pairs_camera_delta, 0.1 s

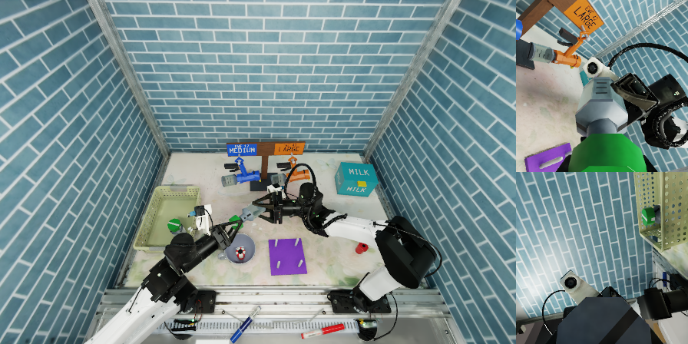R -6 125 733, -100 3 4, 5 78 62, 50. L -72 166 682, 73 -46 51, 44 -25 -86, 46. Camera 883, 1 -64 -77

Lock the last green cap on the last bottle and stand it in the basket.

R: position x=+0 y=+0 z=-2 rotation rx=-0.2 ry=+0.4 rz=+0.2 grip=-42 | L: grip=-46
